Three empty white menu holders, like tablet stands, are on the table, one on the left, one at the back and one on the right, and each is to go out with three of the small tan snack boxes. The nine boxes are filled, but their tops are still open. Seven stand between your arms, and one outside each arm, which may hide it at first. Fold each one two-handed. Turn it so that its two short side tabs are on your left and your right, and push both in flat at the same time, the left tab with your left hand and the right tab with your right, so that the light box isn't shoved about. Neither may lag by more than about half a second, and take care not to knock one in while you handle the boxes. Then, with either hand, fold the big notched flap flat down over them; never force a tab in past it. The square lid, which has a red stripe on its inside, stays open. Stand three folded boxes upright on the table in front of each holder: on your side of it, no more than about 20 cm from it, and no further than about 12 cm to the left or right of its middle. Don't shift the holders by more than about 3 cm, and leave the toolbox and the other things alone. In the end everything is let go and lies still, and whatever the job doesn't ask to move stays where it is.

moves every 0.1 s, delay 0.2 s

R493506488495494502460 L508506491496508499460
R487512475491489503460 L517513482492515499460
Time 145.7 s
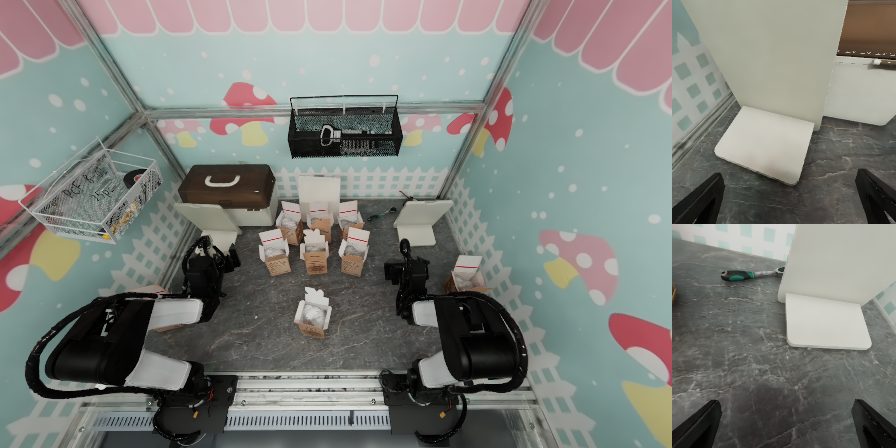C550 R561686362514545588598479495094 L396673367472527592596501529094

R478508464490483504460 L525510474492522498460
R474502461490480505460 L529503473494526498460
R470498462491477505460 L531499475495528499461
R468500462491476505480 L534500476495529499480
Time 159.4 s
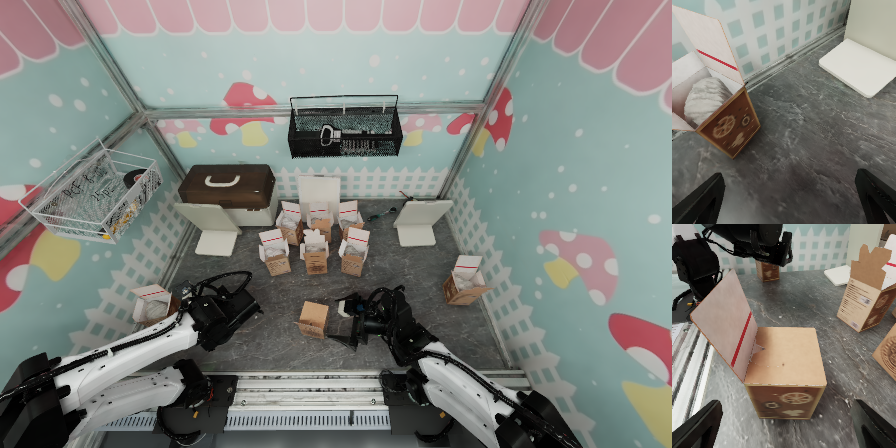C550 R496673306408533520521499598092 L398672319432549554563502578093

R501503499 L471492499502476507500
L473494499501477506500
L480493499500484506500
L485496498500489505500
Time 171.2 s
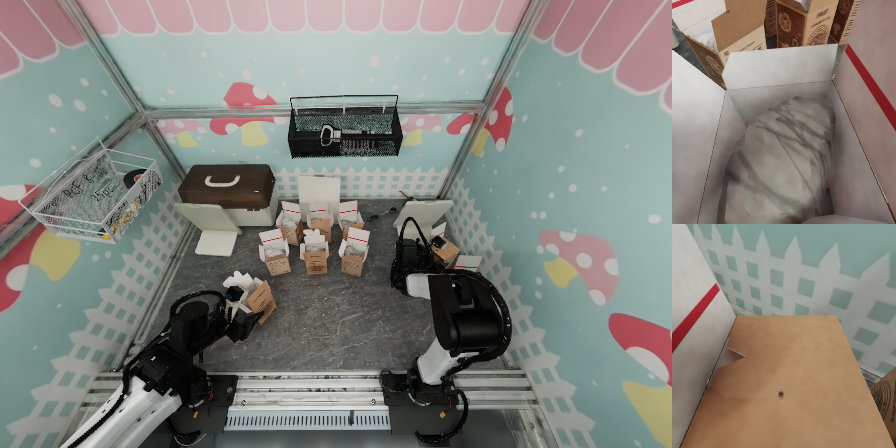C550 R591679360583534544549495413069 L437678317553553566578499438071

R519507501500519496500 L545462497518540491490
R513512493500513496500 L544464494518541491490
R509516487498509497500 L543465493518541490490
R507518486497507497500 L543466492517541489490
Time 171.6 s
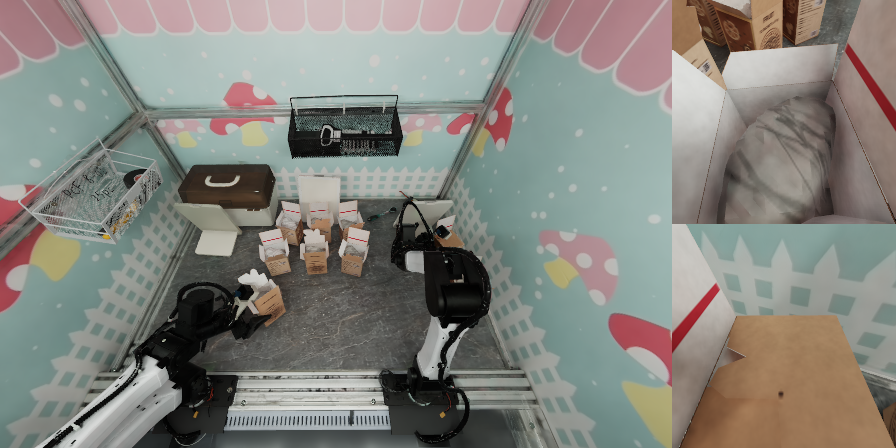C550 R598680368590533530532498405069 L445678316569554548559498419071

R504514491499505498500 L540471488515540489490
R502511495500503498500 L538475485512539489490
R503506496500503498500 L530474486512531488490
R502504497500503498500 L528477485510531488490
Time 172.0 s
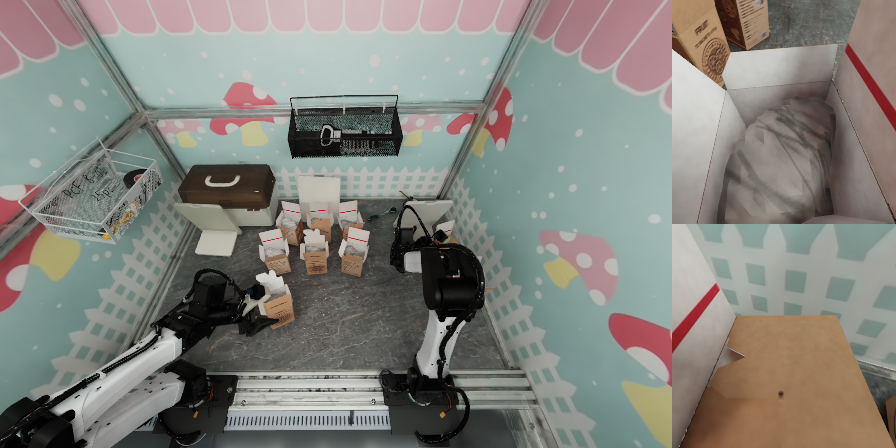C550 R598685367590534528530497405069 L453679314581554525532496405071

R501505497 L526479485508530488490
R501506497499502498500 L524480487507527489490
R502505497499502499525 L518483489506521490490
R502505496498502499525 L512485490505516491490
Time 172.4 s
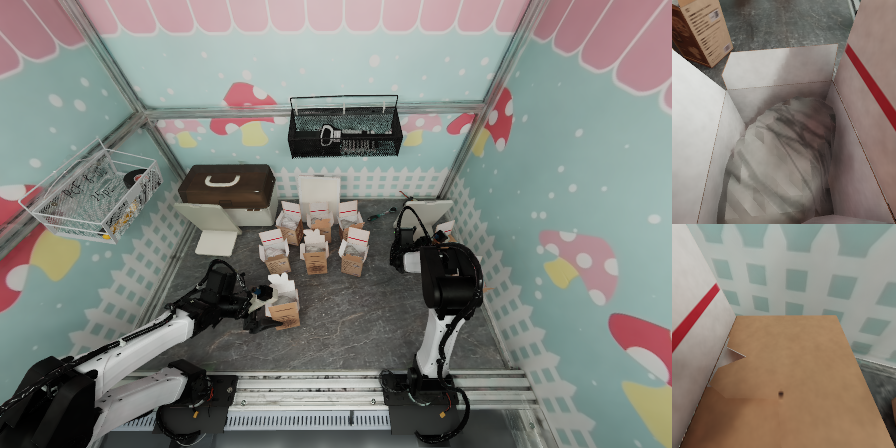C550 R598685367590533528530500405069 L458678313585553508511497401071

R501506495497502499516 L510488492503513492490
R501507495496502499500 L510489494502512492490
R501508495496502499500 L509490495502511492490
R501507496496502499500 L509490497502510492490
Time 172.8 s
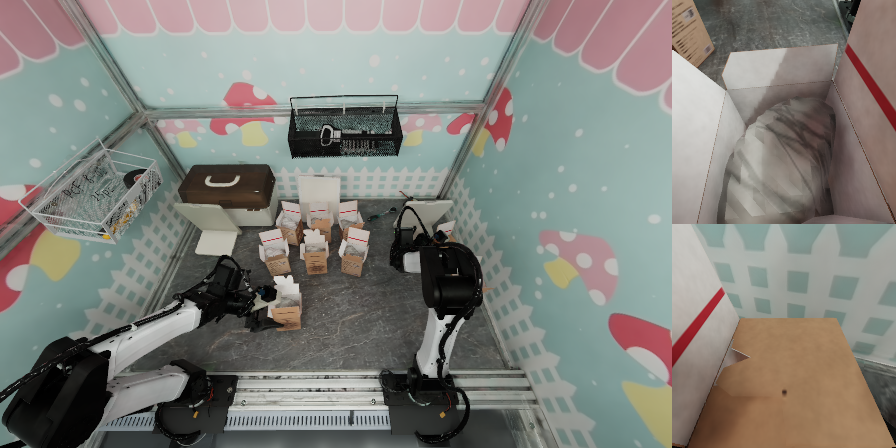C550 R598685368590532529530502405092 L459680312584555500502497400071

R501505496497501499500 L509488497502509491490
R501503497497501499500 L509485497503508490490
R501502497 L510483497503507490490
R501502497 L510482497503506489490
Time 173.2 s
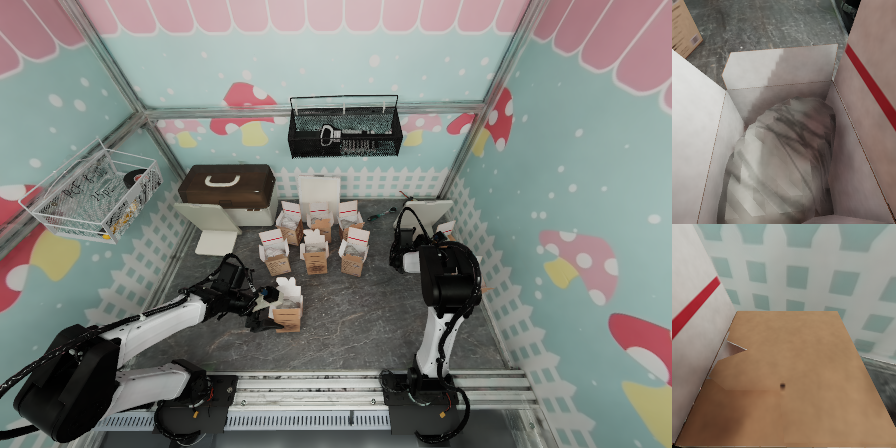C550 R598687368590533529530501405092 L459682312582557496499495400071

R501502497 L510482498504506489490
R501502497 L510482498504506489490
R500501498 L510482498503506489490
L509484498503505490490
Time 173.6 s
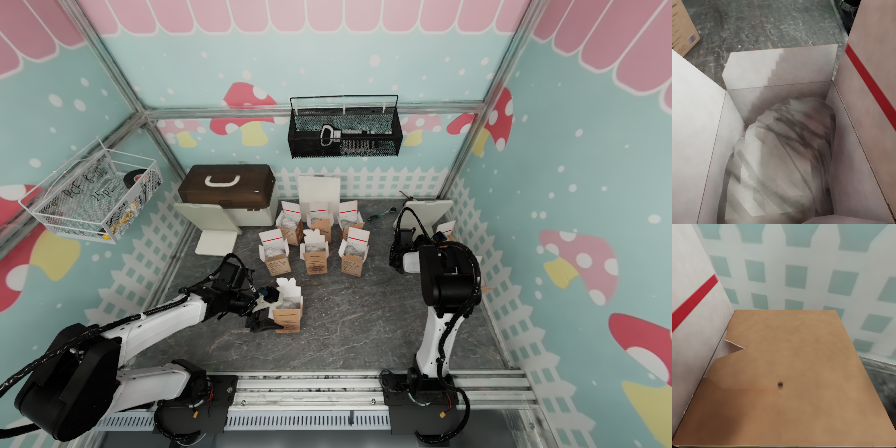C550 R598687367590533528530499404092 L459682312582557495498495400071

L507486498502504492490
L505490497501503494490
L503494497500502496490
L502496498
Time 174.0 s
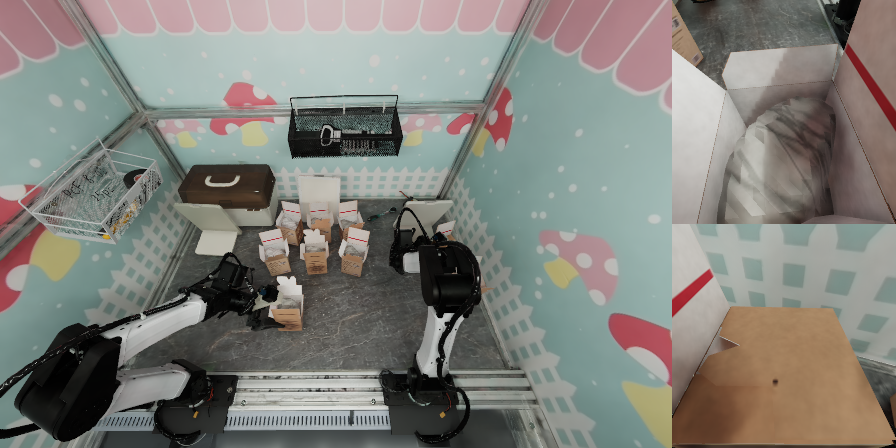C550 R598687367591533527529498404092 L460679312585552494494498400071

L500498499
hold
hold
hold
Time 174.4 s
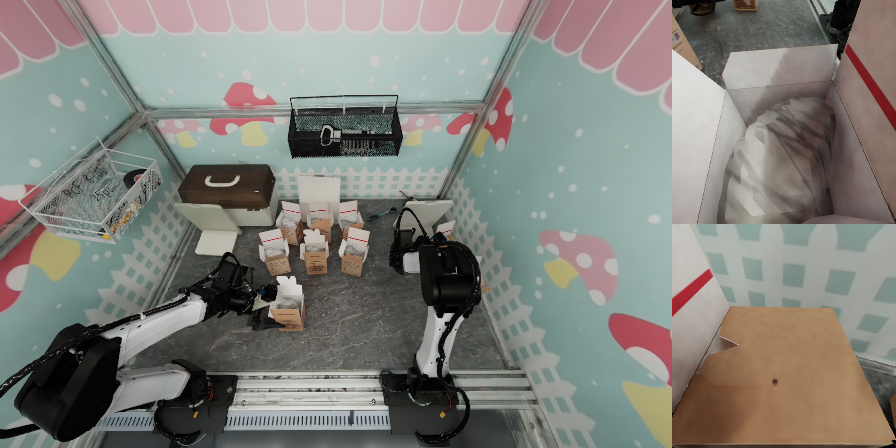C550 R598687367591533527529498404092 L461678311587549493493498400071

hold
L499502499
hold
hold
L499502499
L499502499
L499502499
L500502499
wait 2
R499499496498501500500 L498508500
R497497492495501500500 L498515500501499501490
R488487491496502499500 L498520499
R478475491498501499500 L499523499
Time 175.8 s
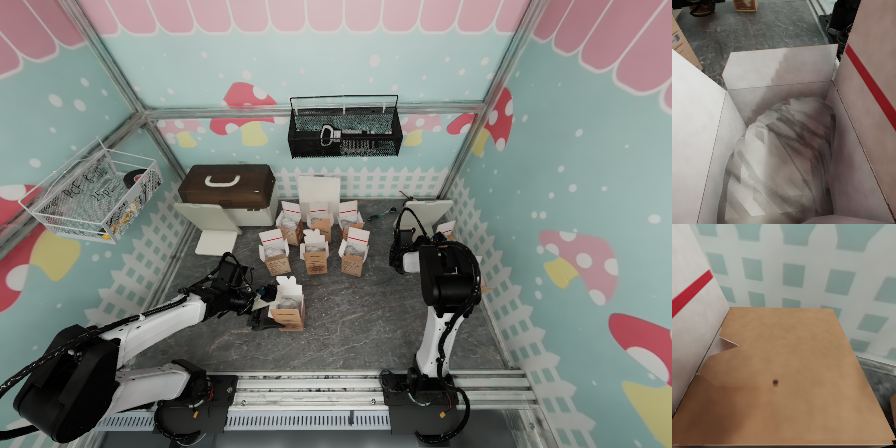C550 R598687366591533526529497404092 L461678311587549493492498400071

R469465497504499500500 L499521501
R467458499508498500500 L499519501500500501490
R467470496507492502500 L500515501
R466484491502485503500 L500513501
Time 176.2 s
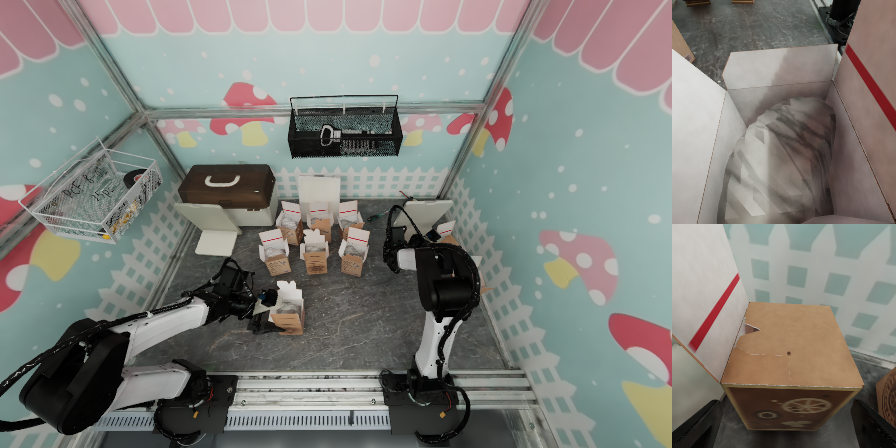C550 R591683367590534527530496405092 L461683310587549492493497400071

R466492485499478502460 L499513498499500501524
R465494486498474503460 L498514496497500502524
R464492490500471503460 L495509493495500503517
R462489493501469503460 L493503490493501503500
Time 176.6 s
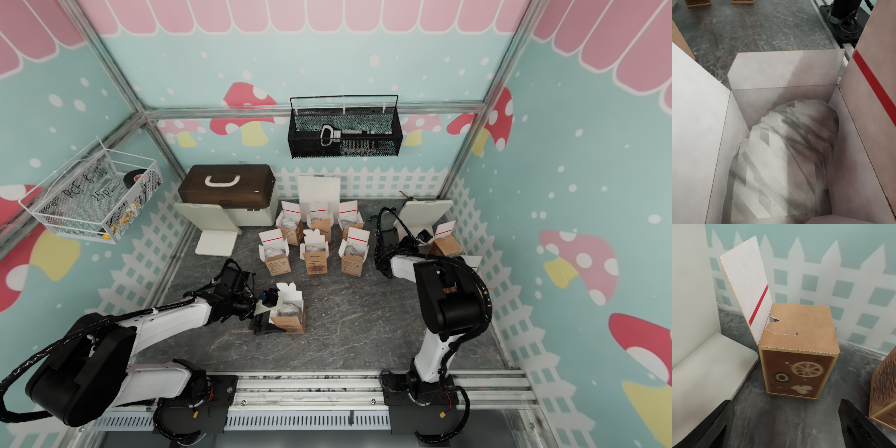C550 R580678363585534540543499410064 L461684310587548493492499400085

R461490493501468503461 L484494493495501502500
R460491493500468503480 L477482498498501500500
R459492492500468502500 L475480501
R459493490500467502500 L478484496498502500500
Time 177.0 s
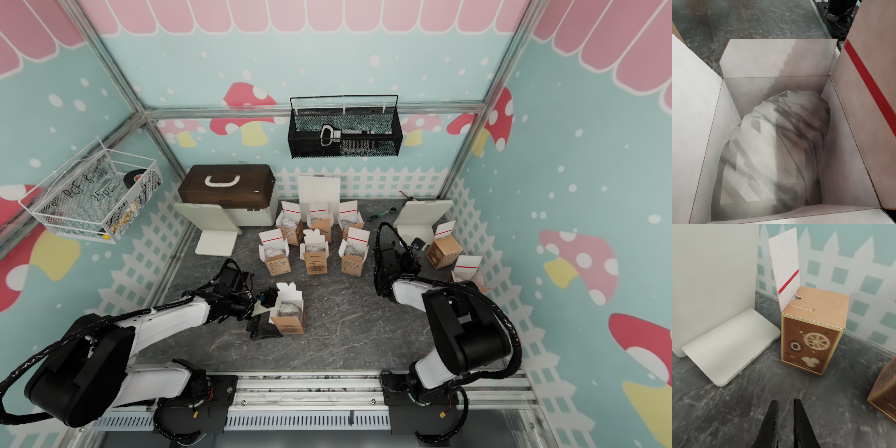C550 R570677358570537561566499425006 L458684310586550492493496400093

R459495488499467501500 L481491491495502500500
R458495487499467501500 L483493490495502500500
R457498486498467501500 L486493492496501500500
R457502482496466500500 L489492493497500500500
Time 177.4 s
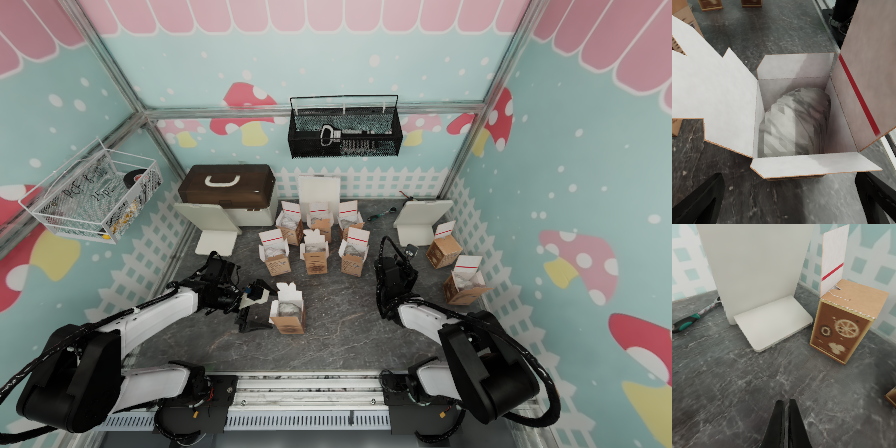C550 R559676353549539578585500447002 L451678313587549495494500400093

R458503481496466500500 L493494493497499500500
R458503480496466499500 L495495494497498500500
R457504479496466499500 L497496495496497500460
R456504478496466499500 L498498495496497501460
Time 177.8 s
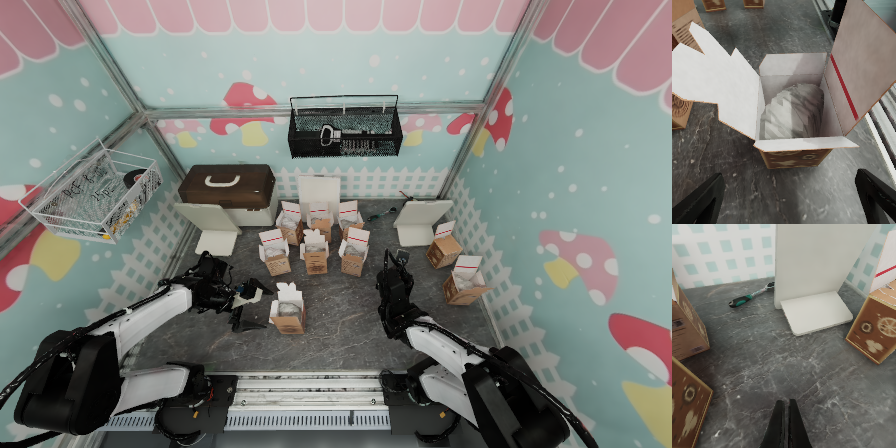C550 R548674348524540588596501473002 L448675313587549496495500400093

R457504476496465499500 L499498494495497501460
R457504475497465499500 L500499494495496501460
R457504474497465498500 L500501493495497501461
R457505473497464498500 L500504493495498501481
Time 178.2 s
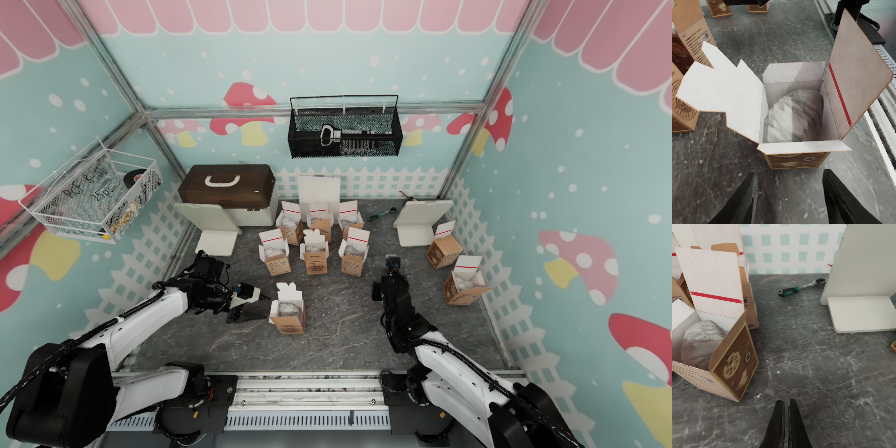C550 R537673343498542591600502501002 L448672313587549499497503400036

R457502473498464498500 L500507494494499502500
R457499473499464499500 L500509494494499502500
R457493474501464499500 L499509494494499502500
R457486475503464500500 L499509494495499502500
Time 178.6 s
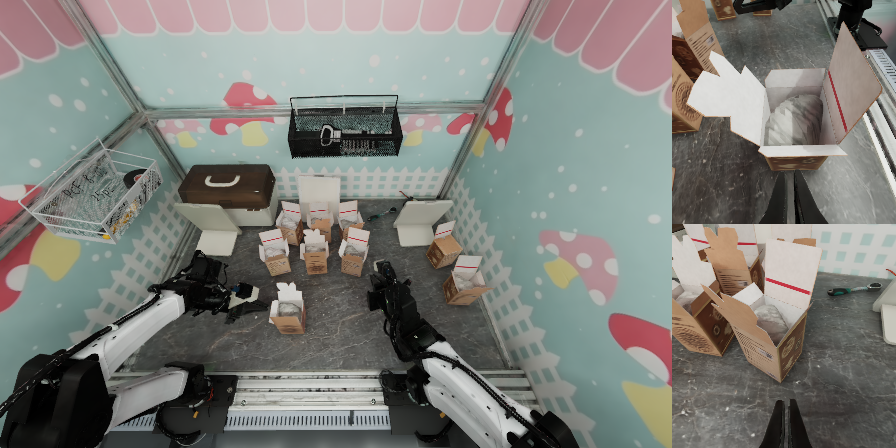C550 R527672337472543586595503530002 L448671313588548501499503400003

R457485475503464500500 L499508494495500502500
R457486475504464500500 L499507495496500502500
R459489474503464500500 L500505498497500501500
R460493472503464500500 L500505498
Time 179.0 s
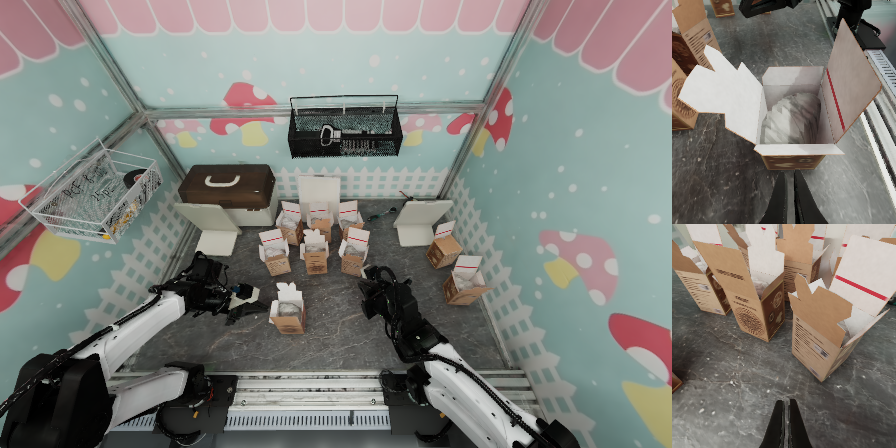C550 R516671331448545573582503557002 L448672312587549500500501400003

R461491471503464500500 L500504498
R462489470504464501500 L499503499
R462488471504465501500
R462489469504464501500
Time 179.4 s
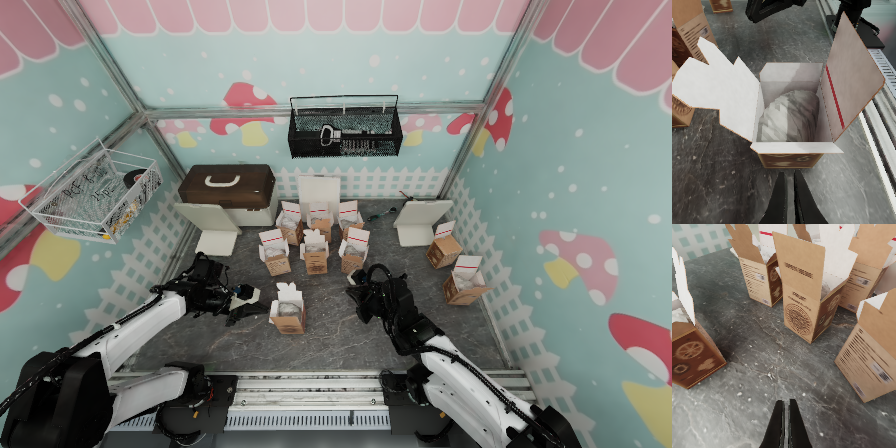C550 R506671326431547555563503577002 L448673311587549499500499400003

R463491469503465502500
R464491469503465502500
R465492470503466503500
R467491472504469503500
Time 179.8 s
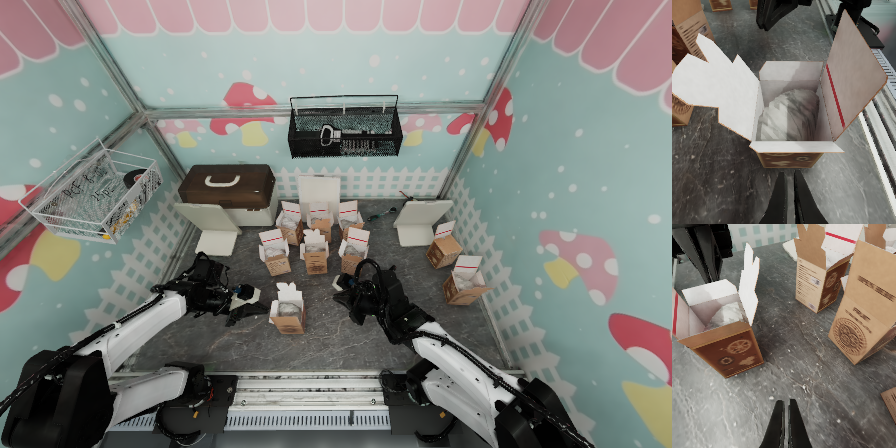C550 R496671320419549532539503592002 L448673311587549499500498400003

R474491476504474504500
R481495482503480502500
R486500487502485501500
R488503489501488501500
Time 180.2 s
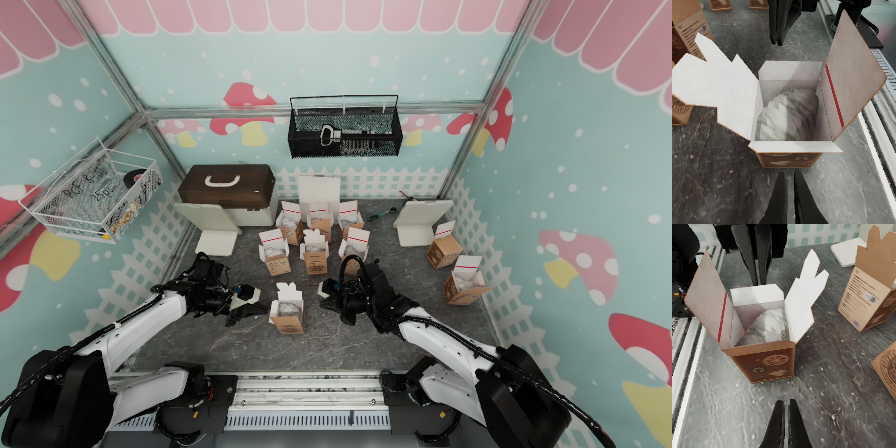C550 R487671315414550512515503599002 L448673311587549499500498400003

R490503490501490501500
R490500491501491501500
R490497493502491502500
R490498494502492502500
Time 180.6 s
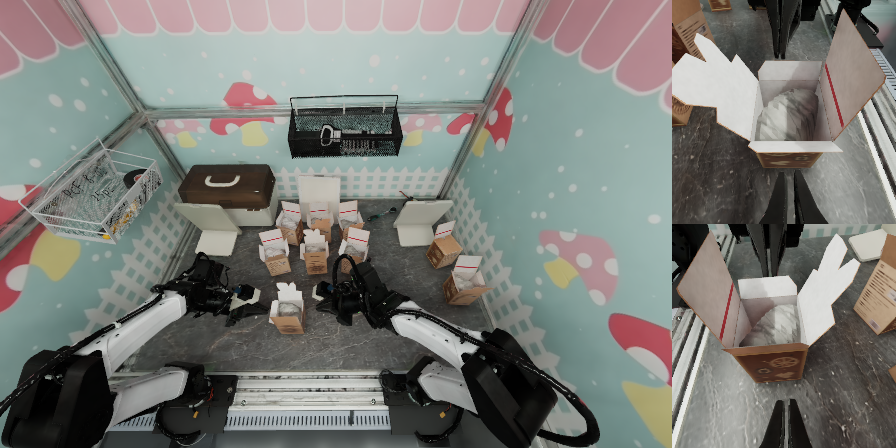C550 R484674314415553506509503600002 L448673311587549499499498400003

R491500494501493501500
R493498493501493502500
R495495494502494503500
R496494495502495503500
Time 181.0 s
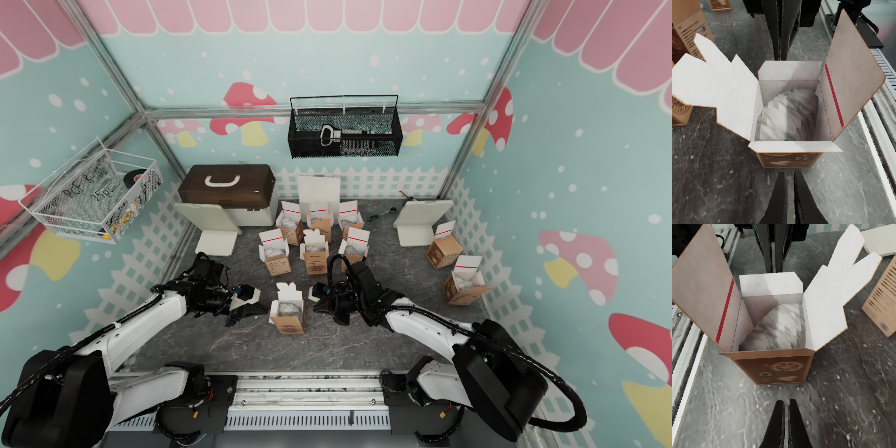C550 R482676313416554503506504600002 L448673311587549499499498400003

R497493494502495503500
R497494494502495503500
R497494494502495503500
R497494495501495503500
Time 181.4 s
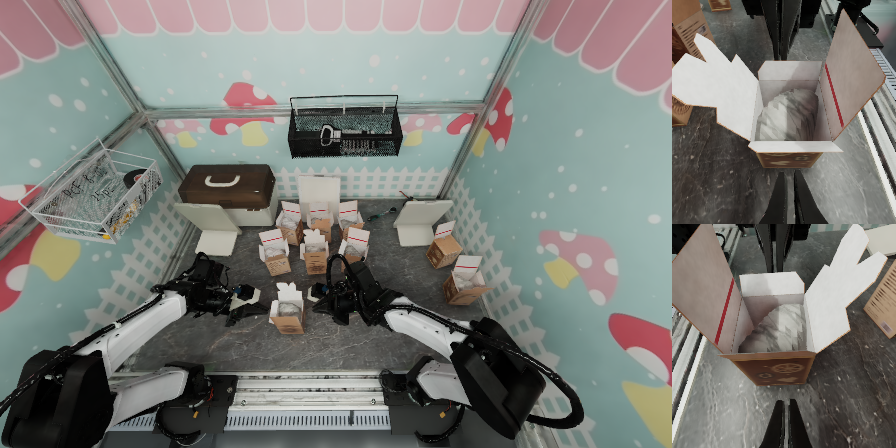C550 R482676313416554502505503600002 L448673311587549499499498400003

R497494496501496503500
R498495497501497502500
R499497498
R499498499
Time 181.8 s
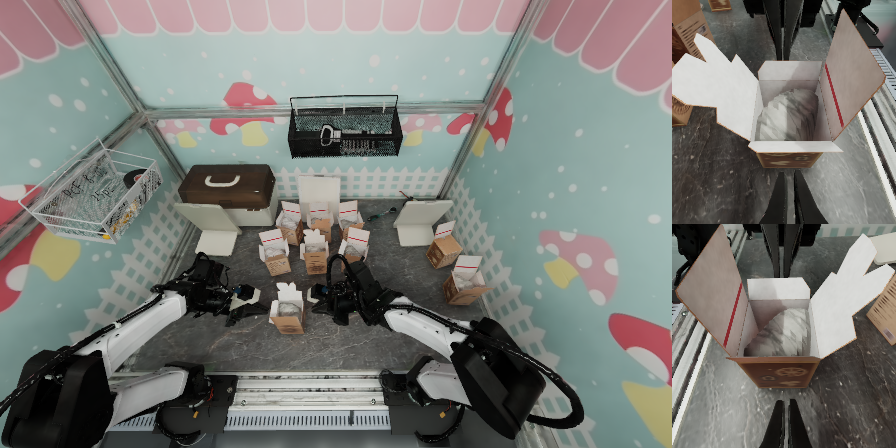C550 R481675313415553500502502600002 L448673311587549499499498400003

hold
hold
hold
hold
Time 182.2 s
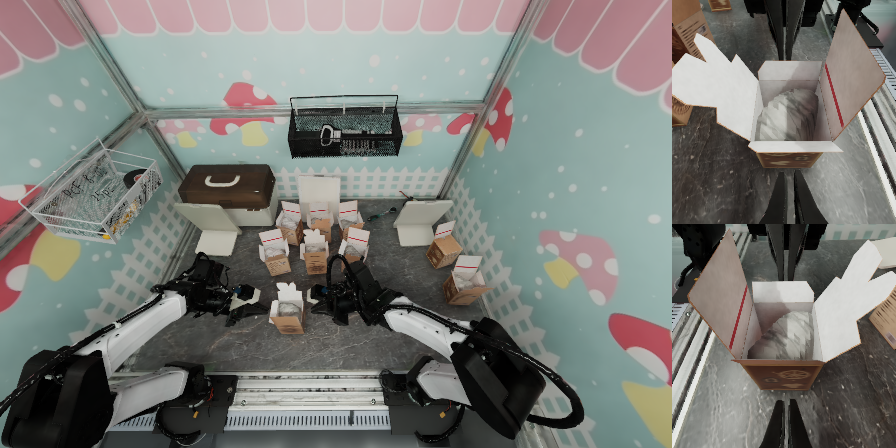C550 R481675312415552499500502600002 L448673311587549499499498400003

R495498503500503500500 L504501500
R489496506501506501500 L508504500501499501500
R486493505501506500500 L511499502
R486492506500506499500 L513494503502499501500
R489491506499505499500 L512485507504499501500
R491491505499504499500 L512479510506499500500
